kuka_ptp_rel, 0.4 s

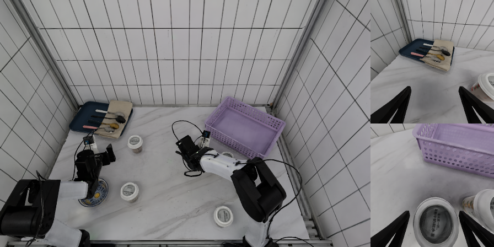R joints 36 105 64 -24 35 50, 380 -140 67, 62 -24 -75, -36 -93 0, 92. L joints -1 90 23 46 -11 -5, 397 325 95, 92 17 -35, 19 -98 3, 92. Camera -116 -62 889, 64 0 -77, 0 -100 0

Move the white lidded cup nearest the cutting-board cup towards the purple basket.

R: PTP_REL {A1 0.13, A2 0.05, A3 0.16, A4 -0.36, A5 0.05, A6 0.18}
R: GRIP(87.7)
